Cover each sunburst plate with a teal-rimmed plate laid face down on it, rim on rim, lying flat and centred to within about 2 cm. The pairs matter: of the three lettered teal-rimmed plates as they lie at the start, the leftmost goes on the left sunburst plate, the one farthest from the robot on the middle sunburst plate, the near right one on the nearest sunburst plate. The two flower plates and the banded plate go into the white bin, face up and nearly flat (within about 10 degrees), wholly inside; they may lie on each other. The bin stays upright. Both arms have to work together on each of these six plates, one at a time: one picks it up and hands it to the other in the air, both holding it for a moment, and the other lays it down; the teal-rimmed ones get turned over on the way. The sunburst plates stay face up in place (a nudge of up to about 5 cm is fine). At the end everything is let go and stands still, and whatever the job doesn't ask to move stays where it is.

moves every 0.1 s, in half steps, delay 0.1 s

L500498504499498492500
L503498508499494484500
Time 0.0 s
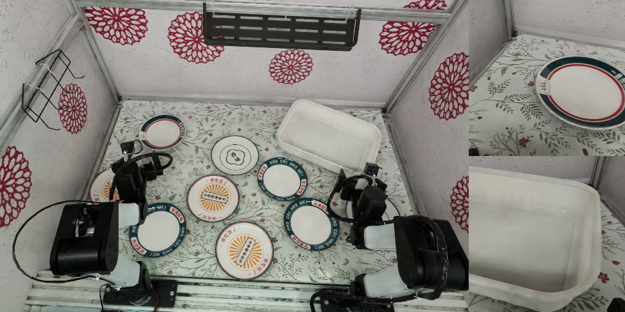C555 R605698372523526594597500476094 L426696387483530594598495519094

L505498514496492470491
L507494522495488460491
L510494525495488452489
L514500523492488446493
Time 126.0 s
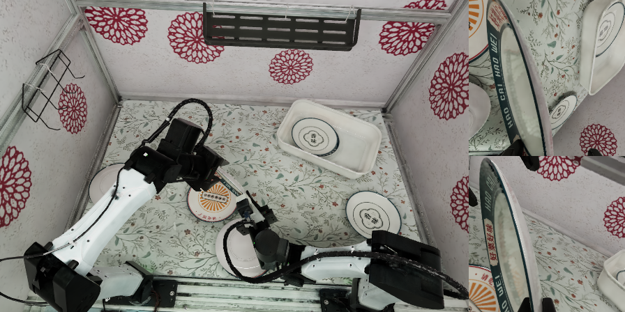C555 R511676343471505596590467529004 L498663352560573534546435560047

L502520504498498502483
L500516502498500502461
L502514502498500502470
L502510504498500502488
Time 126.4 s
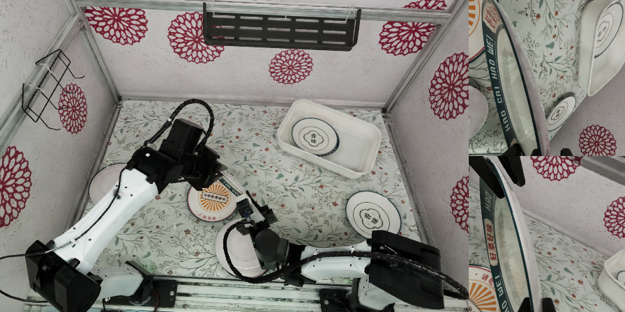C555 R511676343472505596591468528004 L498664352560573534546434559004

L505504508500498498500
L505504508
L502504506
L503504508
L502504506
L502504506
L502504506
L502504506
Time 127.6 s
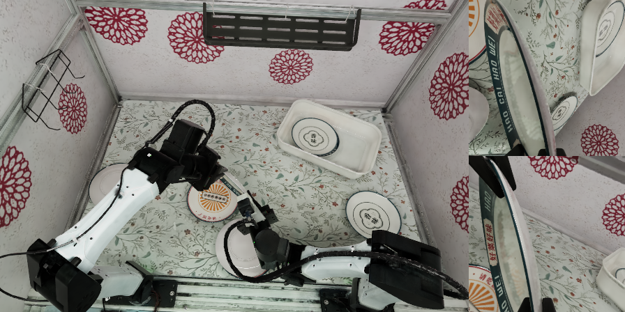C555 R511676344472505596591468528004 L499664353560572534546434559004

R496498498
R496498498
R496496498500498498516
R496496496500498500516
R497494492498498502531
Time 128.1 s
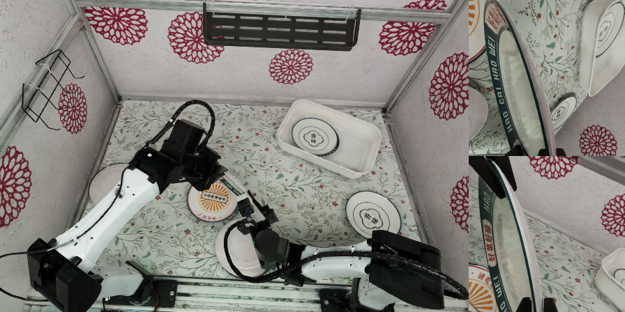C555 R511676343471505596589466529019 L499665354559573535543435562004

R505494492498502504519 L498492494504506502497
R516498469496504504510 L497490490504508502497
R524502446496506504500 L497490490504508504497
R530504446485508515500 L479470485516510495497
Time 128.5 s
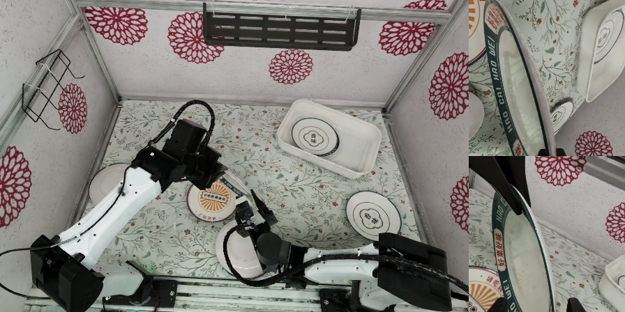C555 R509672338467503594589468533037 L499666355559573535543435562004

R537506461475512522500 L461448485527512486497
R551512489466518528500 L437452484539512477497
R556518500460518533500 L425466493546510475497
R561524512456516533500 L440508498549512479497
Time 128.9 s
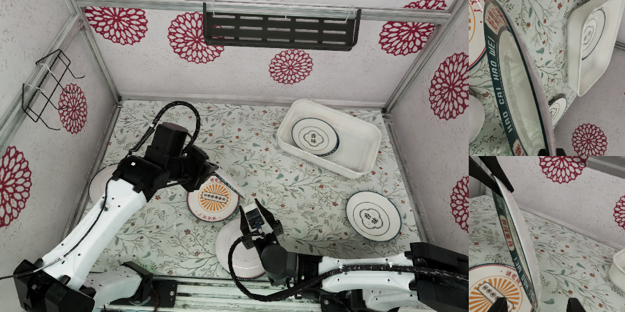C555 R513668332466509594592485535037 L488661353564562545538423551004

R565530518456514531500 L458534501551514483497
R553532518463512523500 L482526505543516485497
R556530522463510523505 L499526510541514487497
R560528524462508525505 L509524515543514487497
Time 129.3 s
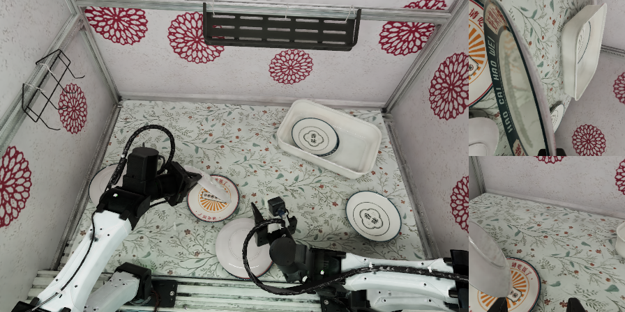C555 R520668333466520592594505534039 L481672352568552552535415540004

R556522524465508522500 L509522511537512489497
R564518528464506527500 L507530512526508492497
R566522532460502527500 L509526517522506495497
R556522526465504520500 L509516517518506495497
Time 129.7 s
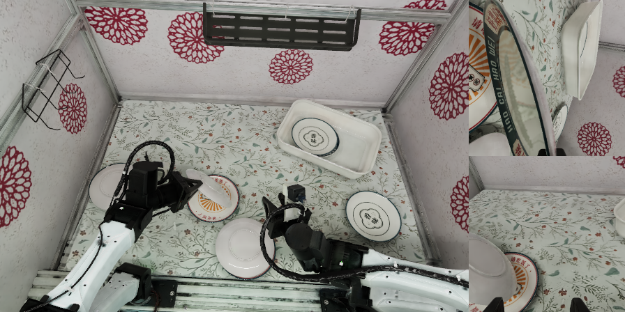C555 R531667338465529589593523529042 L481681352570546554534411531004

R556520522463500523500 L509516513512506495497
R554524522460496525500 L509506509512506495497
R556520524463500523500 L507500508514506495497
R556512524464500527505 L506498506512504497497
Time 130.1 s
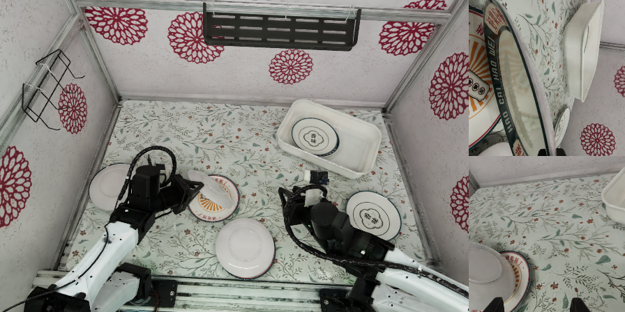C555 R543667344464536586590537521042 L481686353571544555533410529004

R550512521462494529505 L504498506508504497497
R550512523464496527500 L504498504506504498497
R554514526462496527500 L491496493504504502514
R548516525460490527500 L479494479500504506507
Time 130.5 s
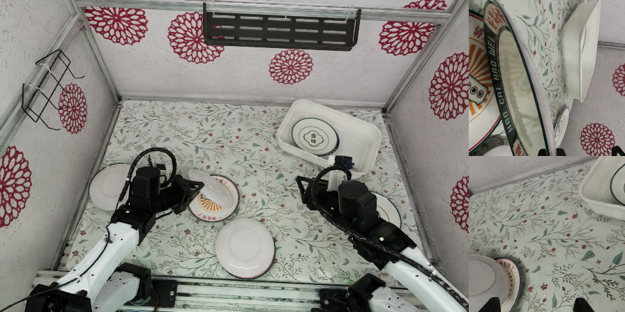C555 R553666349460542581585550515046 L481686353571543555533410528006

R544520527462490527500 L472494474499504508505
R550520529460492527500 L468510470491502513515
R548516523460490531500 L468526470485502519517
R546506521464492530500 L470532474483502521510
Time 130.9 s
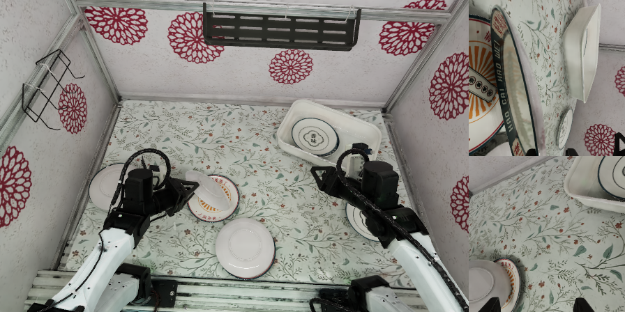C555 R563666356454550574578562506046 L476685350568547556537412528028

R552500525466494532505 L476544474478502524520
R554506524464494534505 L480554477476502526520
R550510521464494532500 L483556481476502524511
R556512522462498535500 L487562485476502526518
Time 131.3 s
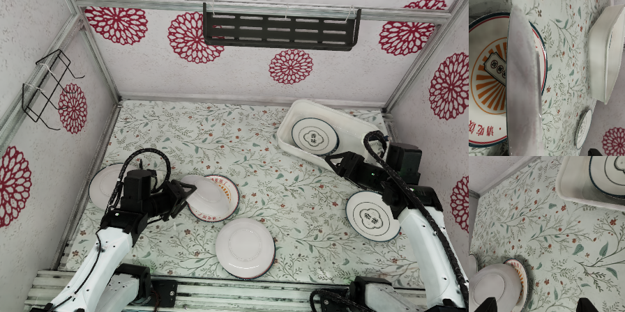C555 R574664363448552568569572497051 L473691347563558551546419536047

R555510520460496537500 L489562489478502526518
R547512515464498532500 L493548492482502523510
R545518511464500530500 L494556494487502519506
R536522506462498531500 L492568497493500515506
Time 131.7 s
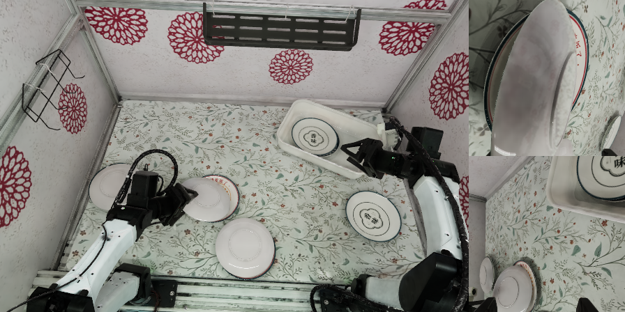C555 R584663368442553561560579488051 L472701346557570543555429544067

R526520502470500524500 L494568498495498508500
R516520495475502518500 L498566498494498504500
R501520482481502513500 L504546506
R499516486485502513500 L509534511
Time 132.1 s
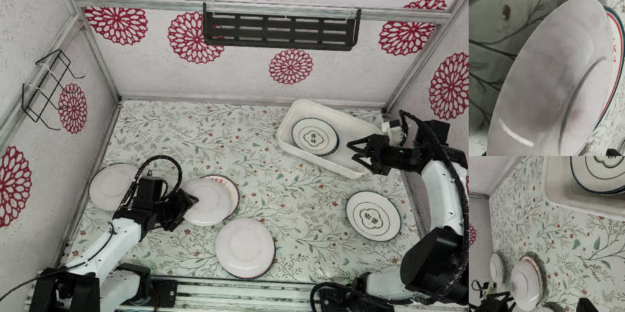C555 R587664370437554556555582482051 L471710345554573542557432546070

R501514490487502511500 L513530511
R501514492487502509500 L513530511
R504514494489504509500 L515520515500496500500
R506510498490504507500 L515514519
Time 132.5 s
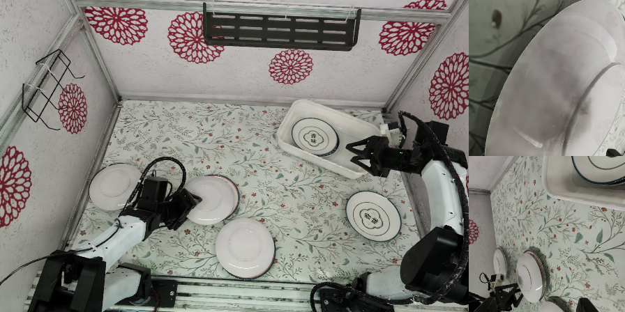C555 R586664369436554554553583480051 L474713347555572542557431544070

R504506500494502504500 L517506521500496498500
R502504502 L520500525
L520496529
L522492529
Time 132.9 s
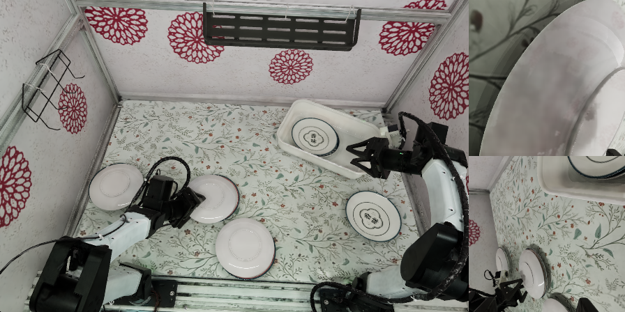C555 R587666369435555553551583477051 L477714350555572542557431544070

L516496523
L513496517
L498500498500498500500
L487504479498502500500
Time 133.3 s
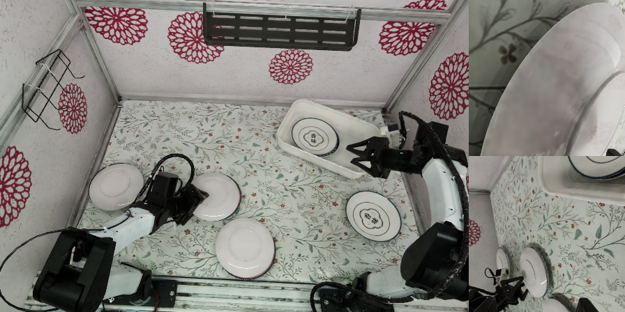C555 R587665369435555553551583477051 L478714351555572542557431545070

L474498468
L465494456494504500500
L463472456494504500500
L465458458494504500500
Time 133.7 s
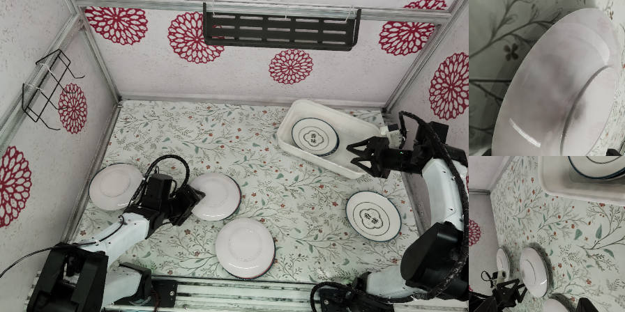C555 R587665369435555553551583477051 L474709350555570546555428542070

L477470461492506501500
L508466463490514499494
L535466458484520497494
L549456457486522495500
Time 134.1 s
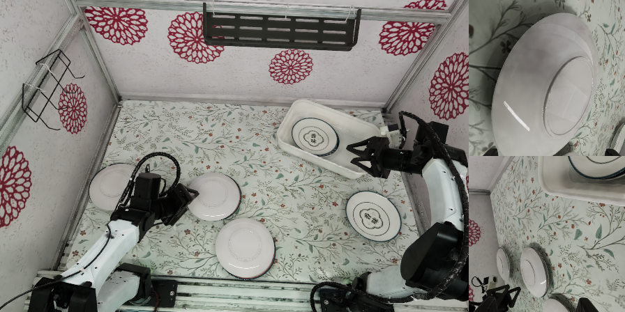C555 R587665369435555553551583477051 L473701347557568546556427539065

L566460467490520495495
L575476477490514497495
L581490486488508499500
L550500499490500501500
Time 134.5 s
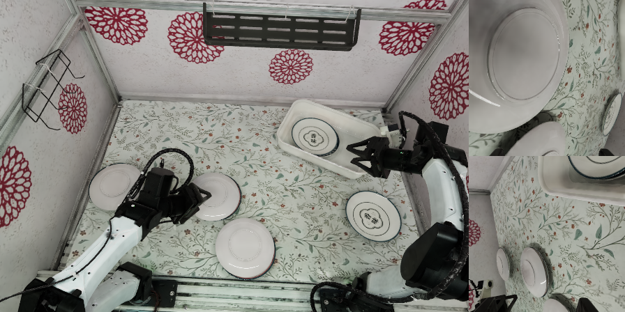C555 R587665369435554553551583477051 L486695342565567536559426532061

L549496507494496500500
L557492508498496498500
L580490503498502498500
L563490506
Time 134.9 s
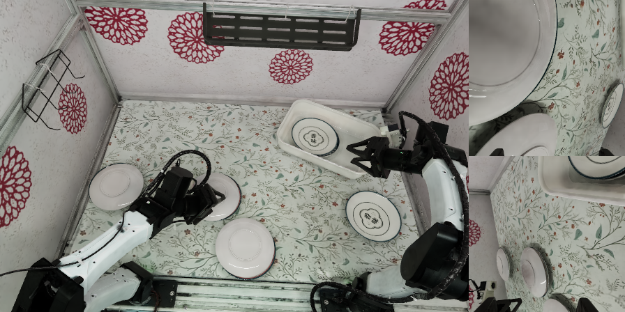C555 R587665369435554553551583477051 L496694341566567532560426530061

L561492512498496498494
L567494512500496498494
L581498509498498498500
L565498506
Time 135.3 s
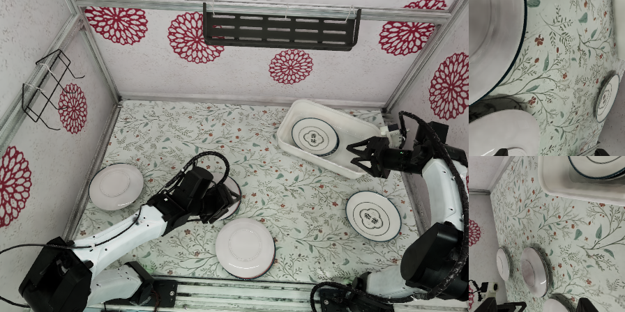C555 R587665369435554553551583477051 L508693340568567530560425528055

L563496510500498498500
L567498512500498498500
L583500510500500500500
L565504506
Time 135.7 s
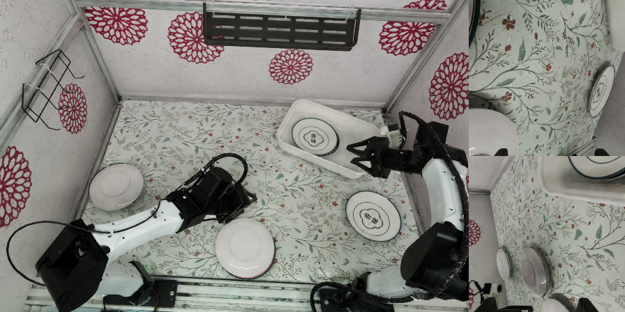C555 R587665369435554553551583477051 L520693340570566528560424526055

L565504508500498500494
L567506508500498500494
L583508508500500500500
L564508504
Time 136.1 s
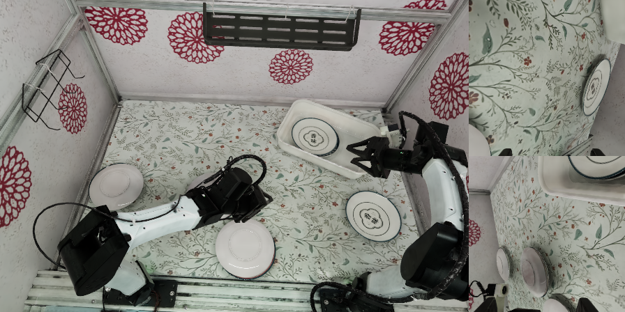C555 R587665369435554553551583477051 L532692340572565526560424524050

L565510506500500500500
L569512505500500500500
L585514506500502500500
L564516504
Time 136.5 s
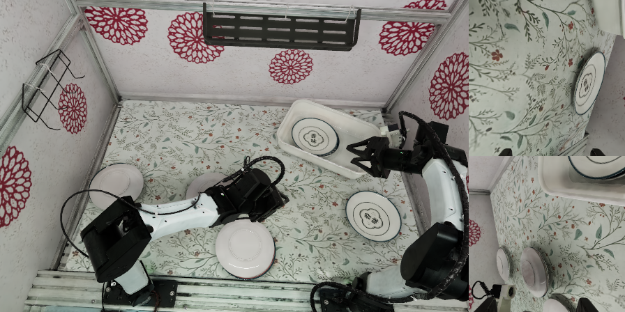C555 R587665369435554553551583477051 L544693340574563524559422521050

L562516504498502502494
L567520506498502502494
L582524504498504504500
L560528500496502504500
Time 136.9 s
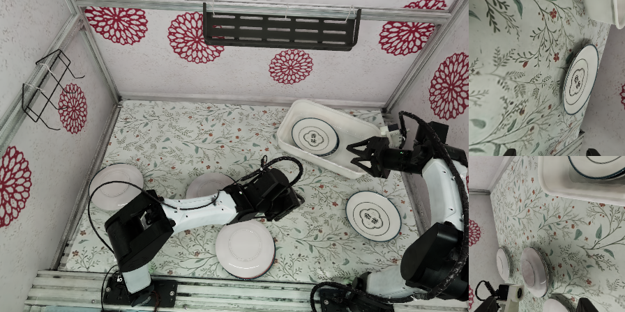C555 R587665369435554553551583477051 L555693340576561522559421518045

L558532494496504506500
L560534494496506506500
L580538495497508508500
L554542492495506510500
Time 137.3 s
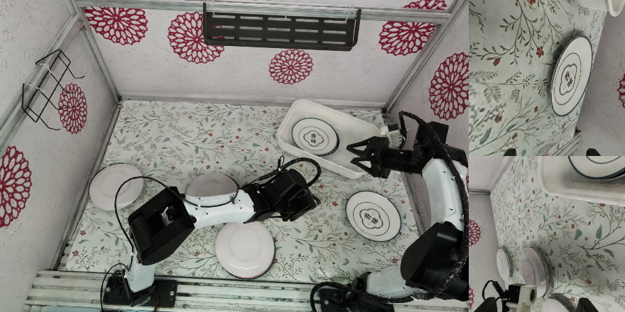C555 R587665369435554553551583477051 L567693340578560519558420515045

L551548491495508510492
L552548493497508510492
L566546496498510506500
L556548496499510508500
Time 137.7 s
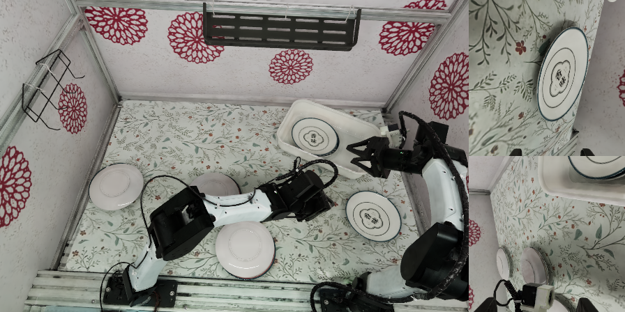C555 R587665369435554553551583477051 L578695340579559517558419513038

L542552491497510508494
L534548492497510508494
L526548494497510508500
L522546495499510508500
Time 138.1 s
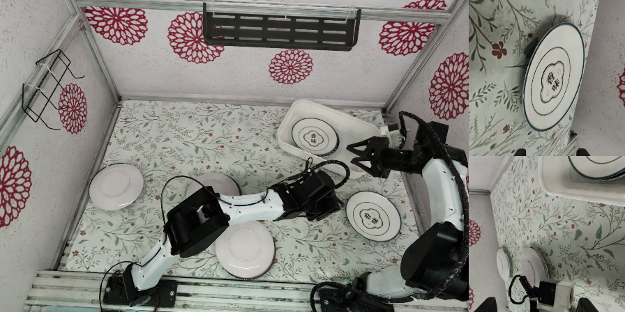C555 R587665369435554553551583477051 L585698340580558514557419511032

L517546491499508508500
L513544491497508508500
L513544491497508508500
L516542493497508508500
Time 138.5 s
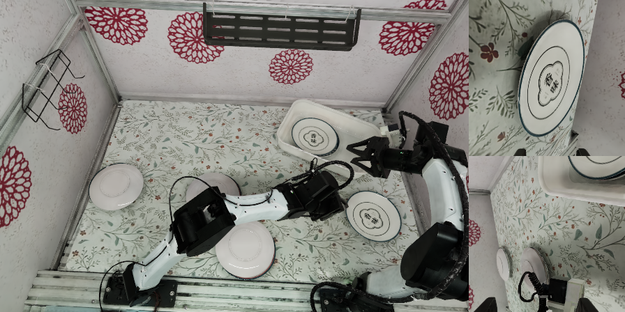C555 R587665369435554553551583477051 L588699340581558512557418509032

L514544493499508508500
L508544493497506510500
L501542492497504510500
L499538492497504510500
